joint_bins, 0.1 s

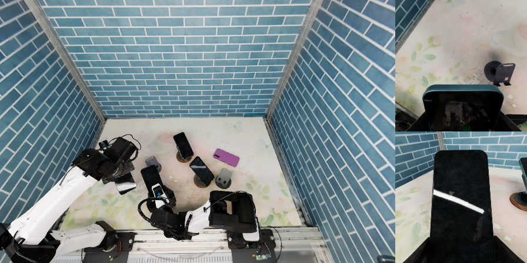R joints 85 108 45 40 53 22, 178 106 104, 85 47 -24, 47 -88 -4, 71. L joints -32 69 75 -81 -27 -60, 228 250 232, 44 27 -86, 52 -86 -1, 71. Camera -124 -76 884, 65 -1 -76, -2 -100 -1

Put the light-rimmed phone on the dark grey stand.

129 129 127 127 128 128 166 128 128 128 128 128 128 166
